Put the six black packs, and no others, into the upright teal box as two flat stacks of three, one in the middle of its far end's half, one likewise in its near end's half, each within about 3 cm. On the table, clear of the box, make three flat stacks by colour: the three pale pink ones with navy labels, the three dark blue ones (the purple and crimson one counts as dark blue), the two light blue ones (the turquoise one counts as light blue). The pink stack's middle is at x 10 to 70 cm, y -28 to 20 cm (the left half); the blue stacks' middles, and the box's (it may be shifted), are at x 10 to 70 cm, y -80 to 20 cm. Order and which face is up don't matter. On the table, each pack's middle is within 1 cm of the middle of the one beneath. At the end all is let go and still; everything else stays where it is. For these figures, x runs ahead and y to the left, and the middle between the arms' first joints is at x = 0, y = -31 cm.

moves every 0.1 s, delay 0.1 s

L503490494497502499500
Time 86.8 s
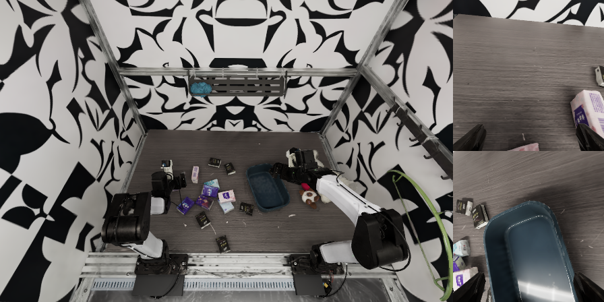C552 R563691369465578551591541499088 L438707378506546588600490499087

L505480489493504499500
L524472478485515498495
L543470471479527497495
L557484464473536501490
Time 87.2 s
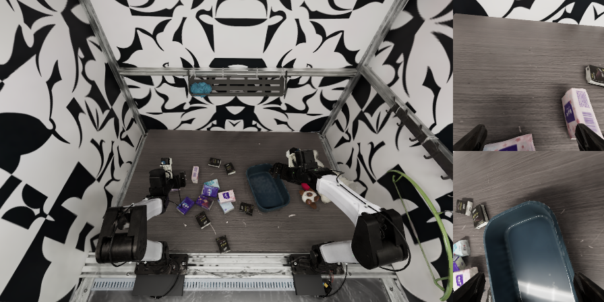C552 R563691369465578551591541499088 L441699375511551586599489494084

L565501457469540506493
L569522452465543511500
L568530452464543514500
L564526455468543518500
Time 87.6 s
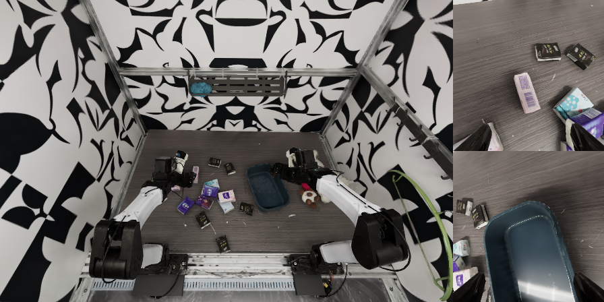C552 R563691369465578551591541499088 L463695367537573557589490455077

L559517456473543520500
L556504459480543522500
L552499464485542524500
L551500469490541524500
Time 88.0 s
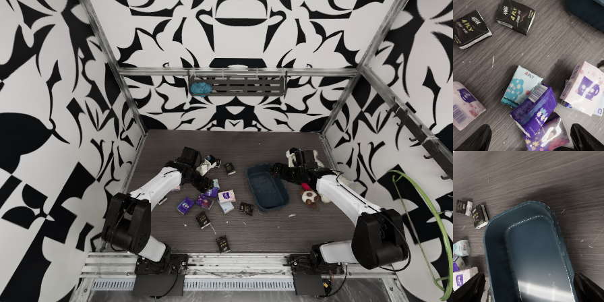C552 R563691369465578551591541499088 L483698360540588526566492426077

L549502472494539523500
L537506478496532518500
L527508483498525514500
L509507488498515509500
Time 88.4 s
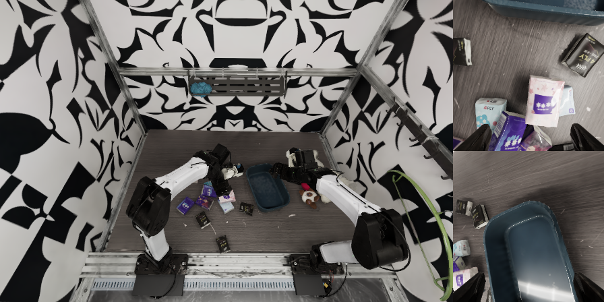C552 R563691369465578551591541499088 L503699353528596508530499405077

L499503493498508506500
L495499496499504504500
L497498497499502503500
L498498497
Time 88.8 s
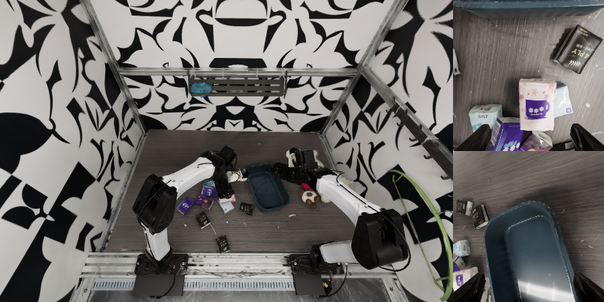C552 R563691369465578551591541499088 L503700352524597506525500403077

L498498498
L498499498
L499500498
L499501498
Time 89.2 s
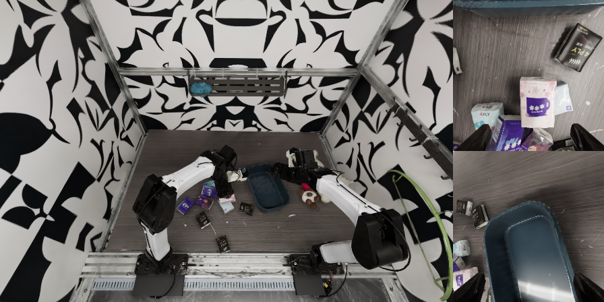C552 R563691369465578551591541499088 L503699352524597506524500403077

hold
hold
hold
hold
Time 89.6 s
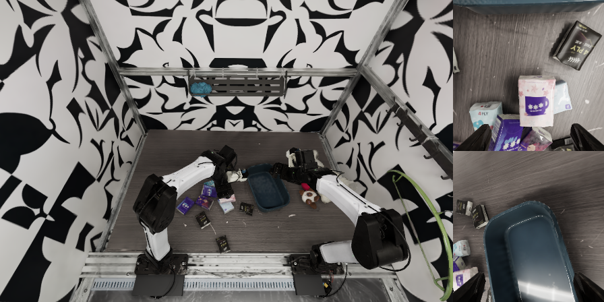C552 R563691369465578551591541499088 L503699352523597505524499403077

L504504500501500499500
L508508500502500498500
L507517498
L506526496
L501528493499499500500
L499525494498498501500
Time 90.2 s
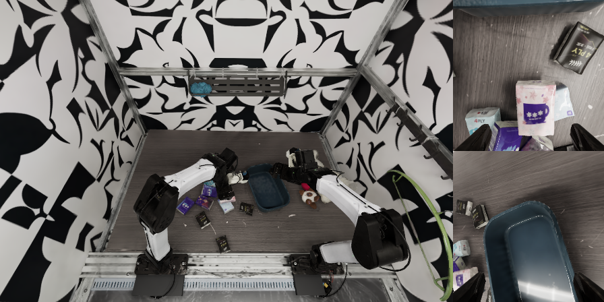C552 R563691369465578551591541499088 L504704351523597505523500403077

L500515497
L501509498
L500506498
L500505497
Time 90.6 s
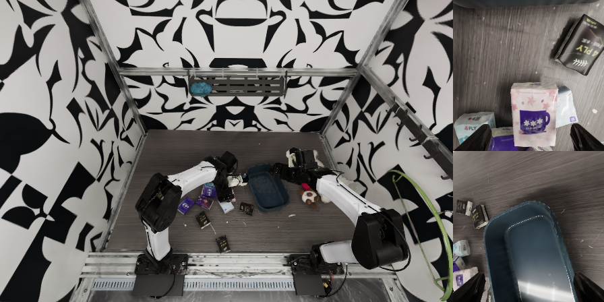C552 R563691369465578551591541499088 L504707351523597505523500403077

L501510498500499499500
L502514500
L502519500
L502521500
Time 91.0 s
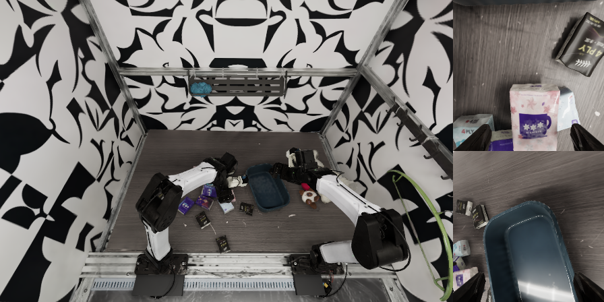C552 R563691369465578551591541499088 L504709351523597505523500403077

L500521497
L499519495499499500500
L500512497499499500495
L501507498500499499495
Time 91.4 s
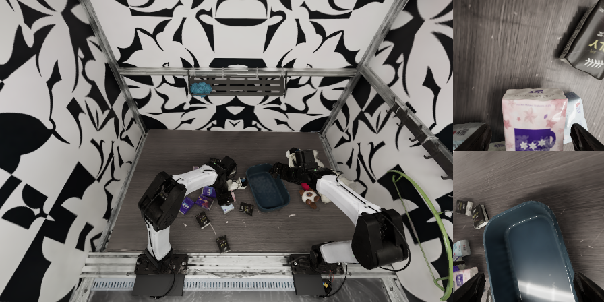C552 R563691369465578551591541499088 L503715350523597505523499403075

L501504498500499499490
L501503498500499499490
L500502498499499500490
L500502497499499500490
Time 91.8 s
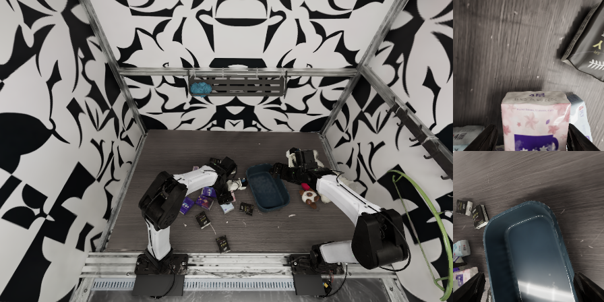C552 R563691369465578551591541499088 L503715350523597505524500403061

L500502497499500500490
L500502497499500500490
L500501499500500500490
L500500500500500499490
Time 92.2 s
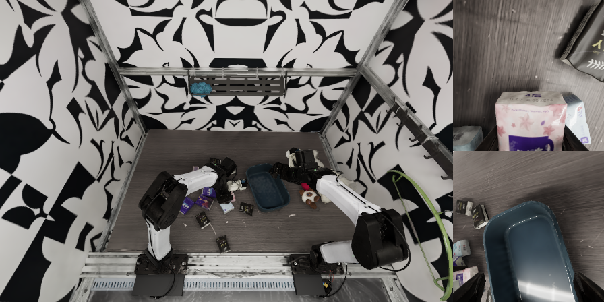C552 R563691369465578551591541499088 L503716350523597505524499403046

L500500500500500499490
L500500500500500500490
L500499500500500500490
L500499500500500500495
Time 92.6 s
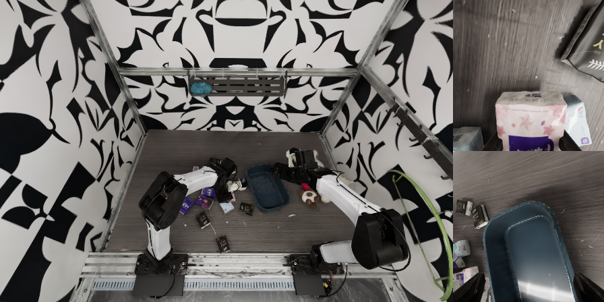C552 R563691369465578551591541499088 L503716350523597505524499403041

L500499500500500500495
L497478496500500499495
L494457492501500499505
R492503494498499497495 L490435493
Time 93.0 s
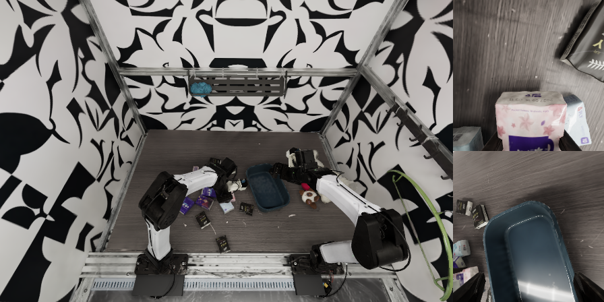C552 R563691369465578551591541499088 L502715348522597504524498403041

R483506487496497495495 L488419496502501498500
R463510476494493491490 L470427505503501497500
R448512468493490489490 L449444508502502497500
R437512463492488487491 L427471509
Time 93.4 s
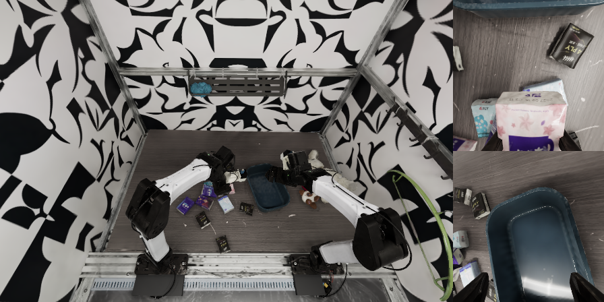C552 R555693364466582546593537504078 L499695351526596508525502403041

R434511463492488486500 L422484509500505501500
R433511464493489485500 L423492506501508501500
R434512463494489485500 L424496503501510502500
R436513461495489484500 L424505502497510501500
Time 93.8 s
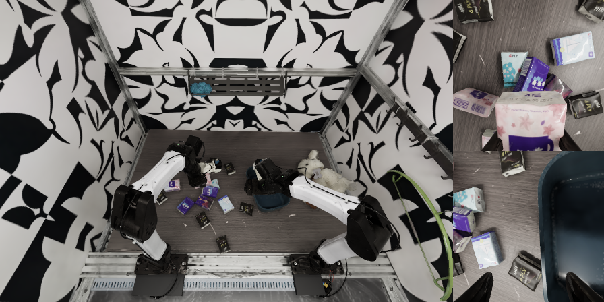C552 R526697348469590530594524524072 L469690357524597509530501404041

R437513461495488483500 L425513504494510501500
R438512461497488481500 L426512508495511500500
R438512462498487481500 L426508514499511499500
R438514464500487483500 L433509517503511499500
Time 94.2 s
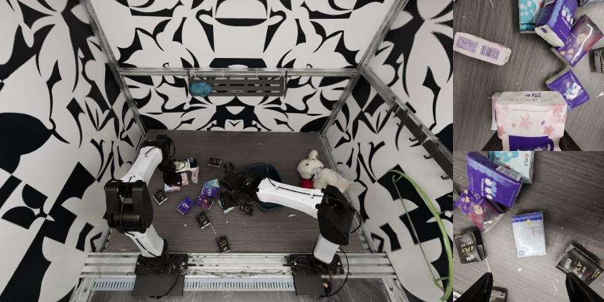C552 R503700337476595522591514539072 L445695360523597503529497404041

R437515467501487485500 L439515517505511499500
R453519476501489487500 L464524507502511499500
R469522483501492489500 L483528502501510498500
R494518492501496491500 L498517500501508498500
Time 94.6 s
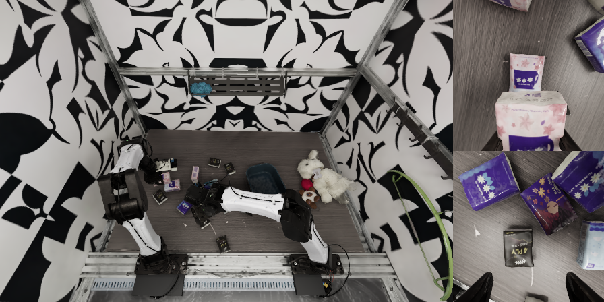C552 R477705325482596519584505555072 L425702364523597504525498403041

R504511498502498493500 L502509499501505498500
R507504503502500495500 L502503501501504498500
R506503503502500496500 L503502500500503498500
R506503503502500496500 L503501498499502498500
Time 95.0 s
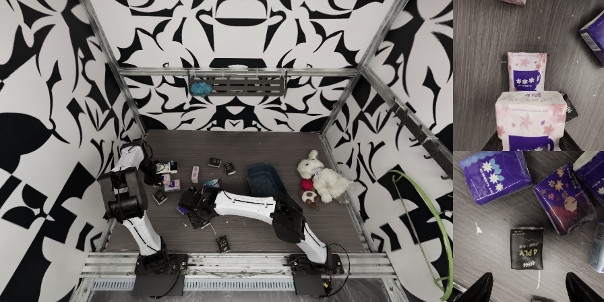C552 R477708324485597518583502556072 L425704364523597504521499402041

R505503503502499496500 L503501498499502498500
R504503502501499497500 L503501498
R503502502 L502501498
R501502501 L502501498
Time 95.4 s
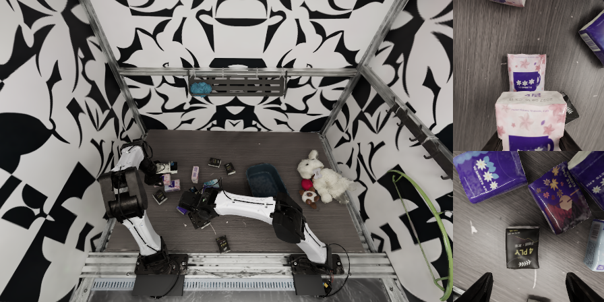C552 R479708324487597520583500556072 L426704364524597504520499402041

L501500498
L501499498
hold
hold
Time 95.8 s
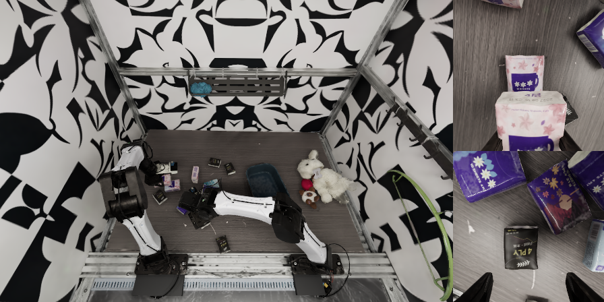C552 R479708324488597520583499556072 L426705364525597503519498402041

hold
hold
hold
R494503501
R489506502
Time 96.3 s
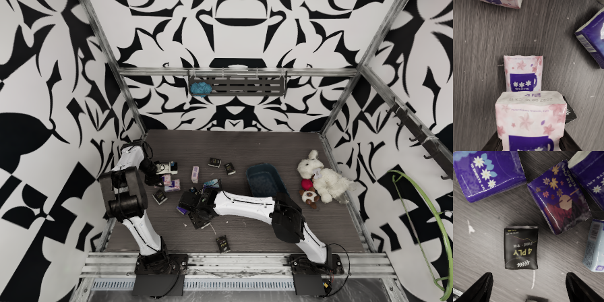C552 R479708324488597520583499556072 L426705364525597503519498402041

R483517503501501502500 L504501505
R482527503501501502500 L508504508502500500500
R489533501 L516508513
R493535501 L522512518503501500500
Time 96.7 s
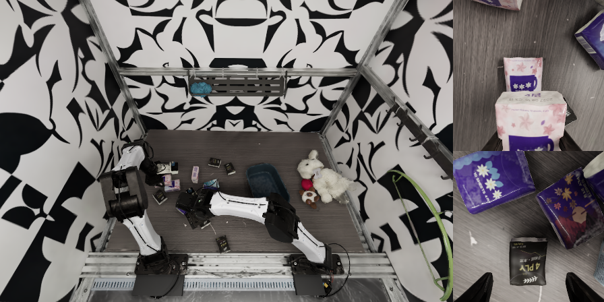C552 R474715326488597520583499556072 L428705365525597503518498402041

R499528499500502501500 L522519516
R503525498500502499500 L517523512
R502517498 L508522505500498500500
R502512498 L503519502499497500500
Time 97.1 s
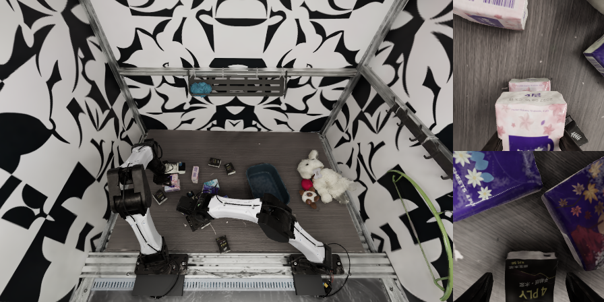C552 R474722326488597520583499556072 L434710367525597502516498401041

R502507498500502500495 L501512502
R502506499500502500495 L501508502
R503506498500502500490 L501505502
R503506498500502499490 L501504501
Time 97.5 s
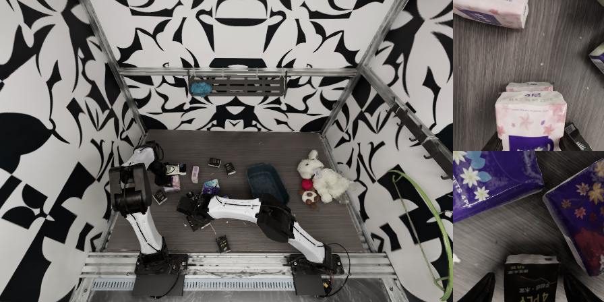C552 R474723326488597520583499556064 L434712367525597502517498402041

R503505498500501499490 L501504501
R503503499500501499490 L501504501
R503503499500500499490 L501504501
R504503499500500498490 L501503501
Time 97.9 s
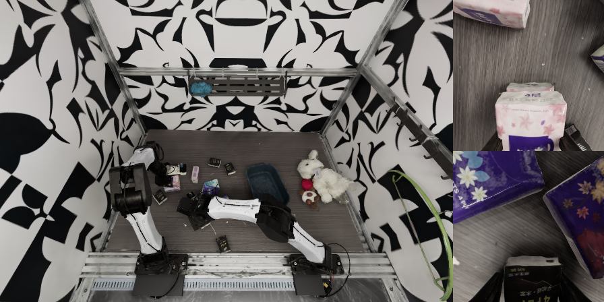C552 R474723326487597520583500555051 L434713367525597503518498402041

R506503500500500498490
R506503499500500498490
R506503499499500498490
R505503498499500498490
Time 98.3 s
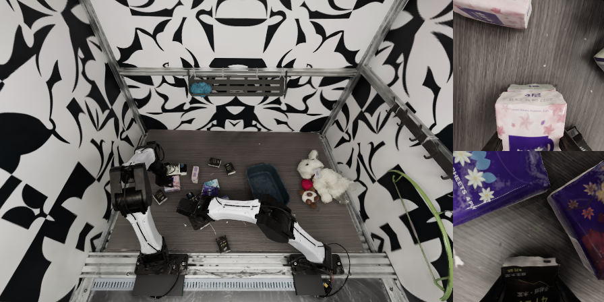C552 R473723325485597521583500555037 L434713368525597503518498402041

R505503498499500498490
R505503498499500498495
R505503498499499498495
R509476497499499498495 L500503499
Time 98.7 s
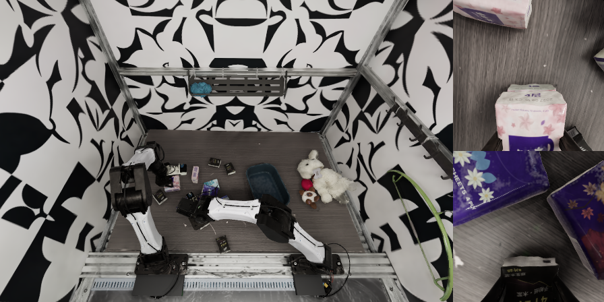C552 R473723325485597521583500555037 L434713368525597503518498402041

R512450496499499499505 L500506499
R512425500500501501500 L500505499500501500531
R503401507502503508500 L500503501501501500531
R515401524503506512500 L499478504505500501519
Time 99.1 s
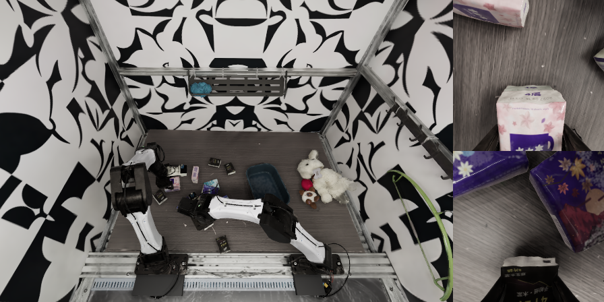C552 R477714324491598520584496555037 L435715367525597502518497402070

R538416535503508510500 L499455505508500502500
R561447546502509506500 L511437506513489499516
R567471550502508505500 L522424510519478497516
R566486548501505504500 L542435510525465495508
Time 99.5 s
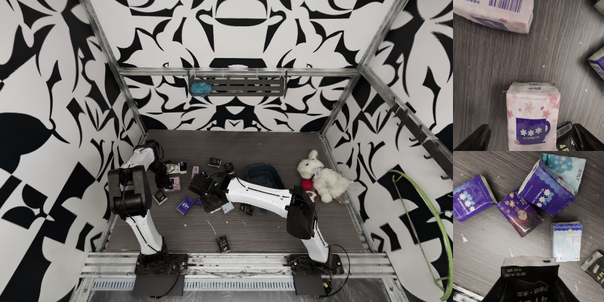C552 R495696338489597524590499543037 L437703369524596513525506403086

R560486547502503506500 L555456510527456493500
R555481547503502508500 L559478503524448494500
R554478547504502508500 L552485503522441497500
R554477548505501508500 L547493507522437500500
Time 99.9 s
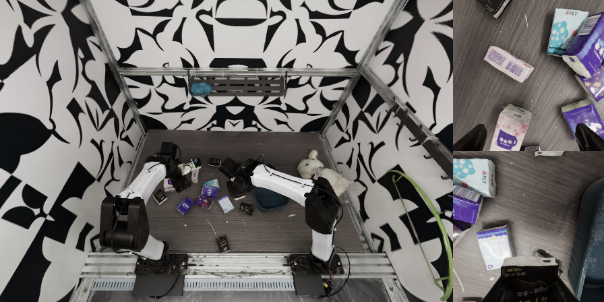C552 R520698353495597522595498532037 L460697362517592535556520420086

R555479548505500507500 L546499509522435502500
R554481547505500506500 L547499507522437501500
R551481546506499506500 L546498503521440500500
R538496536503498504500 L539491509521449496500
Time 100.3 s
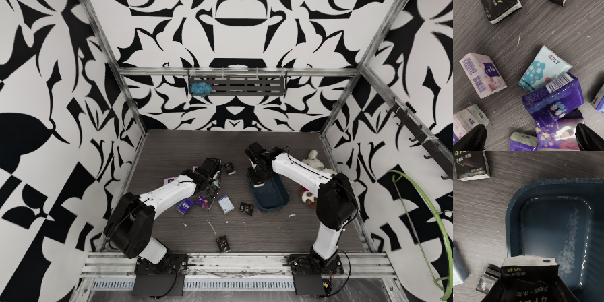C552 R540698367497597523597498523037 L480703357494589545581531450086

R527511527499497502500 L532488513521457493500
R509510516499495502500 L512487514517469494500
R496507509499494502500 L498486513513479497500
R489497506502494504500 L492484512510487499500
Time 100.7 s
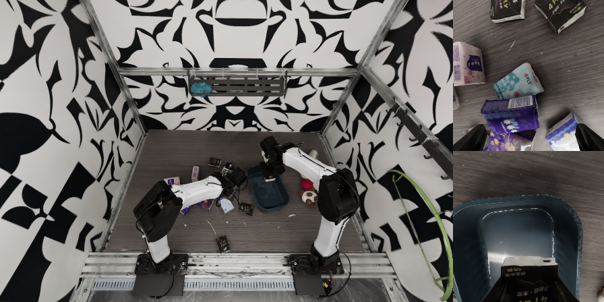C552 R553703374500598520598496520037 L492705357481584551594531485086

R489491506503495505500 L493483512509492500500
R489490506503495505500 L495483512508495500500
R489490505503496505500 L496484512508496500500
R490490505503497504500 L497486511507497501500
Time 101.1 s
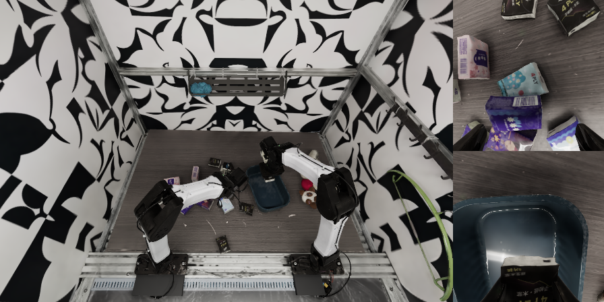C552 R552703374498598520597497523037 L491704357478582552595531491086

R492491505503498504500 L497488508506498500500
R494491505503498503500 L498492505504499500500
R496492504503499502500 L498495503
R498493503 L500496502
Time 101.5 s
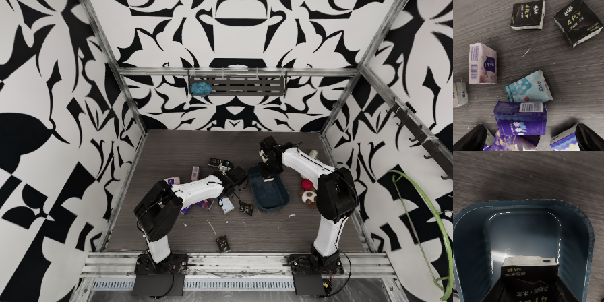C552 R551702375495598521597499524037 L491702359476580555594533494086

R499494501 L501497501
R500495501 L502498500
R500495501
R501497500
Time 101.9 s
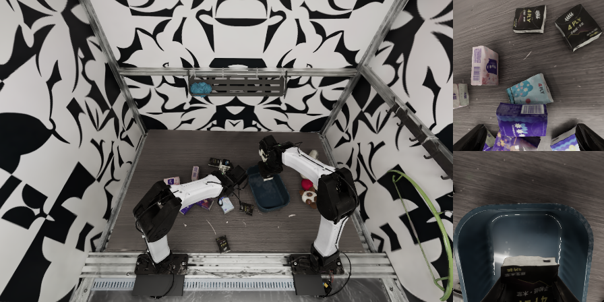C552 R550701376495597522597500525037 L491701360477579556595532495086

L500501499
L500501499
L500502498
R501502499 L500502498
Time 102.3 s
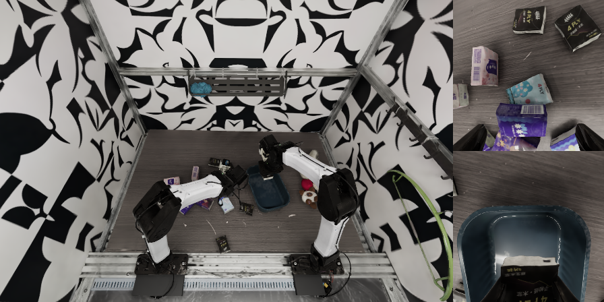C552 R550700376494597523597500525037 L491701360477579556595532495086

R501502499 L500502498
R501502499 L500502499
R500502499 L500502499
R500502499 L500502498
R500502499 L500502498
R500502499 L500502499
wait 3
R501502499 L499492501503501494500
L498482503506502487500
L493493505507503485500
L492506510507503485500
R496506504 L491539507501503494500
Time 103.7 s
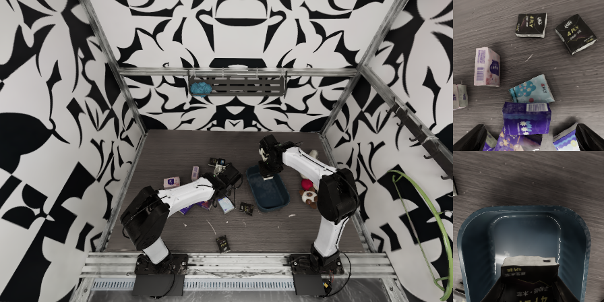C552 R550700376494597523597500525037 L487699359486578561598521495086

R491511510501500500500 L492560503495503501500
R488523514502499501500 L496553501495503503500
R487535518503499502500 L496541500495502503500
R491542513502499501500 L499520502
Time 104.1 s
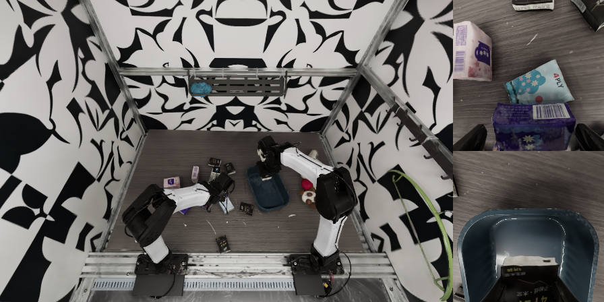C552 R548704378493597524597500526037 L482715357485582555597524491086

R497547505 L502508505
R500540500499500499500 L502506504
R500531499498500499500 L501507502
R498519502 L500507501
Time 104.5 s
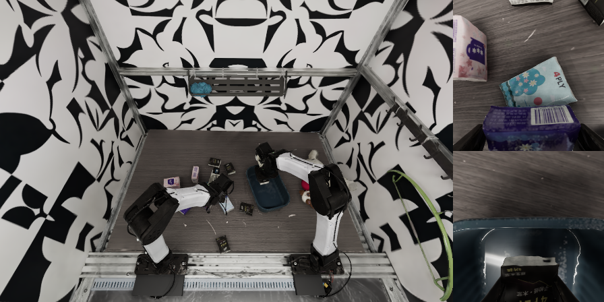C552 R548716377494597522597500526037 L483716358486581557597523491086

R498512502 L500508501
R499510501 L499507501499500501495
R500510500 L500504500499500501495
R500510499 L500501500500500500490
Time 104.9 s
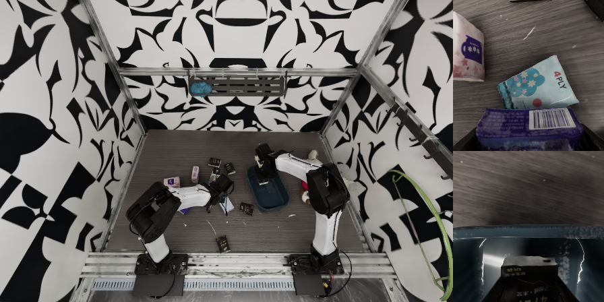C552 R547716378494597523597500526037 L482718359485582556597524491082

R500510499 L500500500500500500490
R501509499 L500500500500500500490
R501507499 L500500500500500500490
R500503499 L500500500500500500490
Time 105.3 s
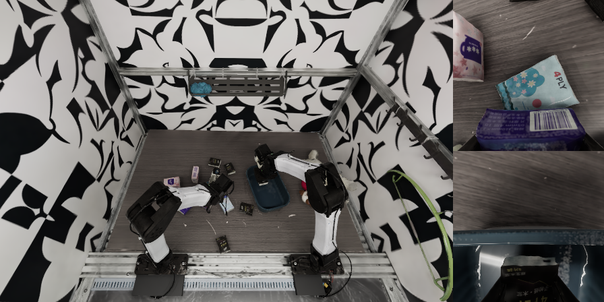C552 R548719378494597522597500526037 L483718359486582556597523491068

L500500500500500500490
L500500500500500500490
L500500500500500500495
L500500500500500500495
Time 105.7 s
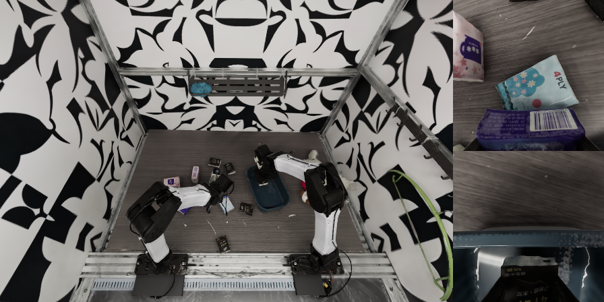C552 R548719378494597522597500526037 L483718359486582556597523491064

R500503500 L500500500500500500495
R500506500 L500500500500500500505
R500506500500500500530
R500504500500500500530
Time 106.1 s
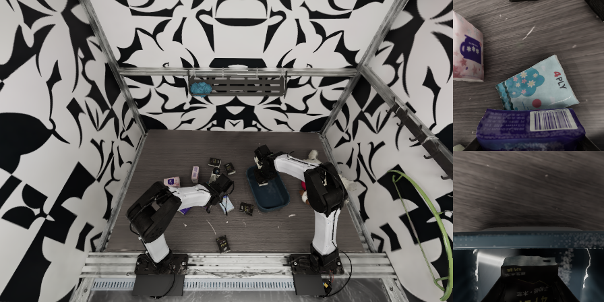C552 R548720378494597522597500526048 L483718359486582556597523491065

R500501500500500500519
hold
hold
hold
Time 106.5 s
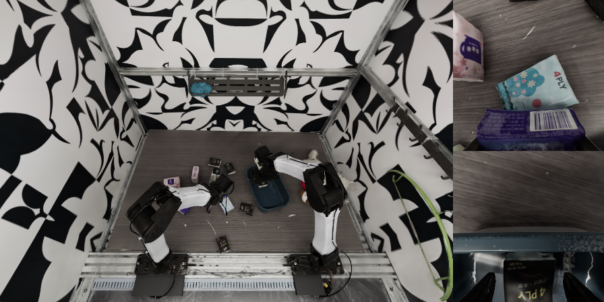C552 R548720378494597522597500526067 L483718359486582556597523491065

R502476496
R505452491
R499429484 L499481496
R492408482502499501500 L499462493
R475421464501498502500 L495453478488508496500
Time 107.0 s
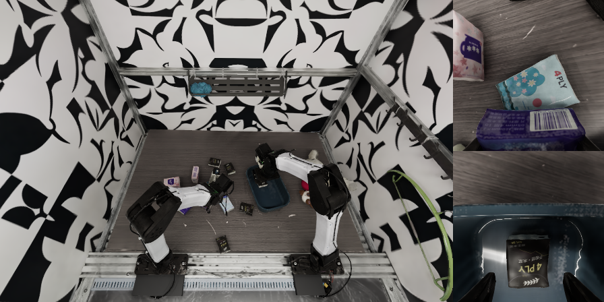C552 R548711375495598520596500527067 L482717358485582555597524490065

R467446444 L493448466478517491500
R463477423493499498500 L473464455469525492500
R464491418490501497500 L454482447463530496500
R467495419491503497500 L444504445459532503500
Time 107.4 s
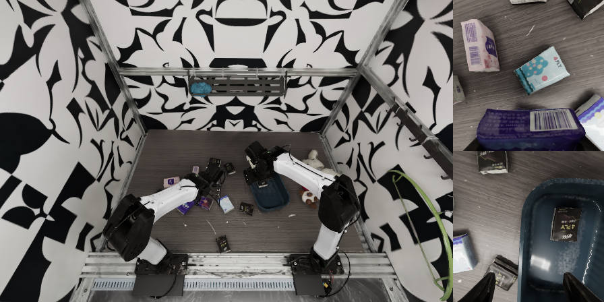C552 R533695359491598519594502534067 L476703352497591542596514476065

R468493423492505497500 L445514446457533506500
R468501424492505495500 L461509461467530504500
R468510424490506492500 L473503475477526502500
R464509427491506493500 L489496485487519499500
